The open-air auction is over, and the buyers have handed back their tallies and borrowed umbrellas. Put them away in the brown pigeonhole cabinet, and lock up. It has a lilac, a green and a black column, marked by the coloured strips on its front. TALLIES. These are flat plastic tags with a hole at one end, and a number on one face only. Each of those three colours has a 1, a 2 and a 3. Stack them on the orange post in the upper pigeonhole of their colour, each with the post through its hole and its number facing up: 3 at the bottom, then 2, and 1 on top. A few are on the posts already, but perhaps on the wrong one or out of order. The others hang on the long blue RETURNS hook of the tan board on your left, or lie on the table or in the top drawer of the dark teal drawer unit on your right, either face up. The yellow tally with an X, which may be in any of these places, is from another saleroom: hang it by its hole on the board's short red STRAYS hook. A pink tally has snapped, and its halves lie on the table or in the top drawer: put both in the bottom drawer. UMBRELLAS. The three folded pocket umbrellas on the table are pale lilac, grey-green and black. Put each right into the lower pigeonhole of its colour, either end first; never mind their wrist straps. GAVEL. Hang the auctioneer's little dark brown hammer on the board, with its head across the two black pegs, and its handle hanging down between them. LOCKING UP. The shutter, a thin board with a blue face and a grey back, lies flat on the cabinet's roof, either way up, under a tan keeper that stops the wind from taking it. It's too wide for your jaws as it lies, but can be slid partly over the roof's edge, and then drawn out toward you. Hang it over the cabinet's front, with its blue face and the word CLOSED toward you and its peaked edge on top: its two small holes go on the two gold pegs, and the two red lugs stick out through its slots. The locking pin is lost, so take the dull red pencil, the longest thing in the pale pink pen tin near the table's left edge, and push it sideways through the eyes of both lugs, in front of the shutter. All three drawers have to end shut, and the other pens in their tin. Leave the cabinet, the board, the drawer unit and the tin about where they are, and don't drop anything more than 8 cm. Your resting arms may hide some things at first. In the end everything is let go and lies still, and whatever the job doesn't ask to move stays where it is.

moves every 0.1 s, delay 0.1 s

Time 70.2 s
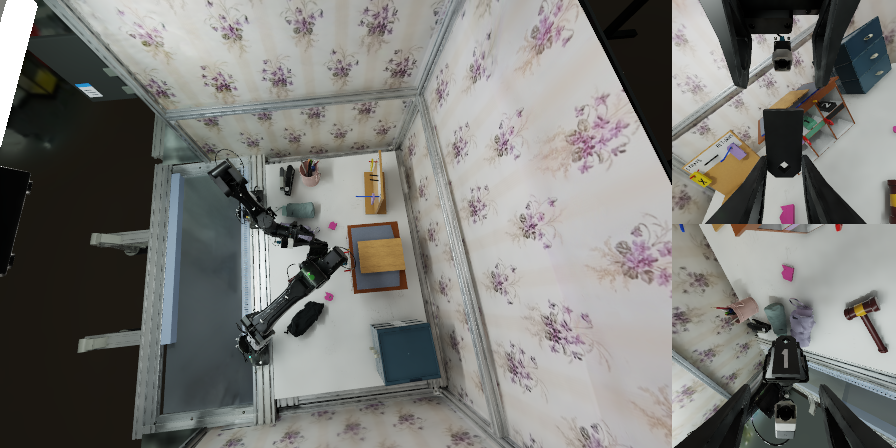C573 R477752300480577561480558421066 L475767310596495472480557420034

R496512509
R498507508
R500503507
R501502506501503499500
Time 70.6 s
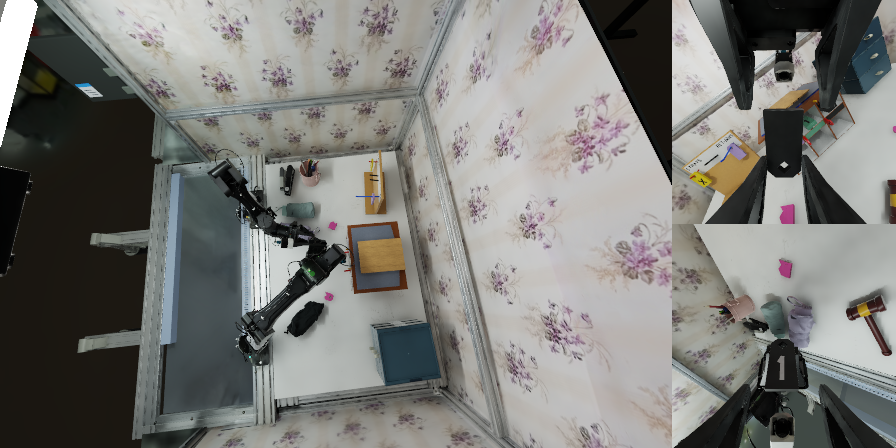C573 R476756302478577560481557420066 L475767310596495472480557420034

R500504506
R499503506
R500502506
R500501504
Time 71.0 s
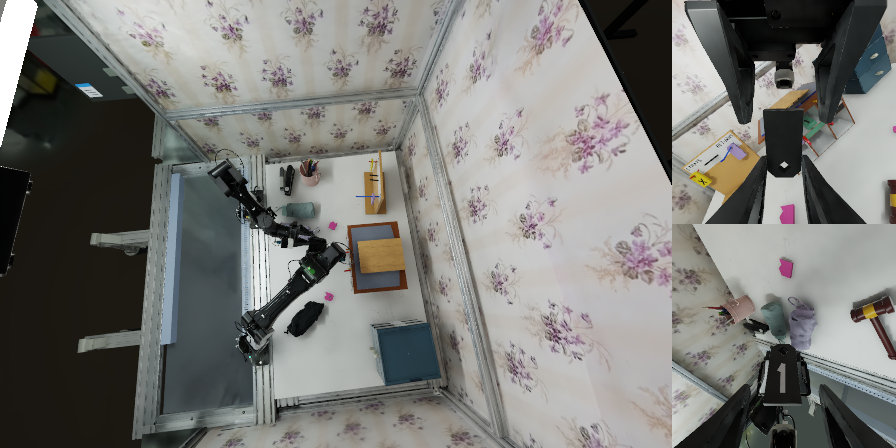C573 R475759304478577560480557420066 L475767310596495472480557420034

R501498502
R502497500
R502496499
R501496499
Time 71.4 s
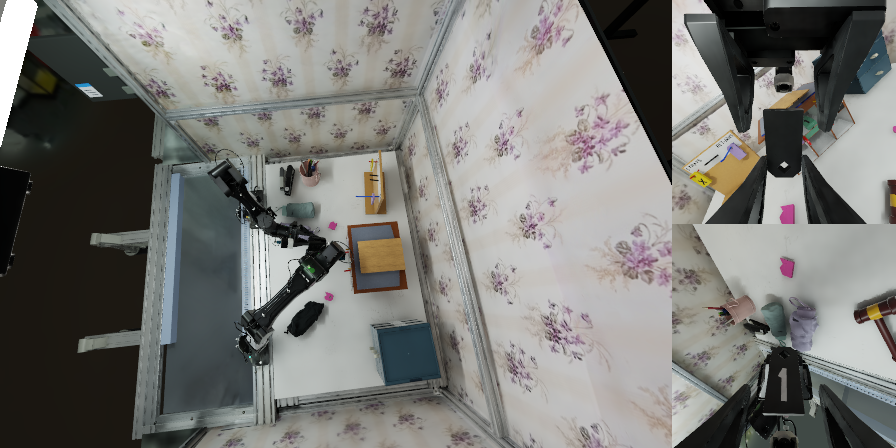C573 R475760305478576561480557421066 L475767310596495472480557420034

R501496499
R501496498
R500496498
R500496498
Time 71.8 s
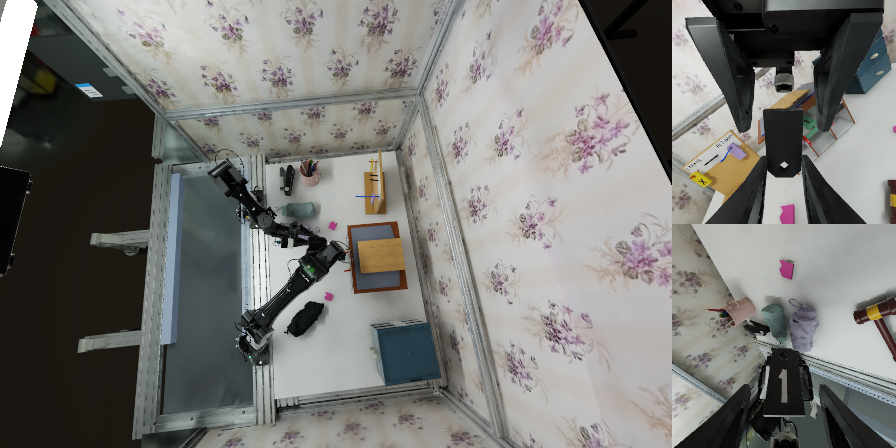C573 R476760305479577560479557420066 L475767310596495472480557420034

R499495499
R499495499
R499496500
R500498500
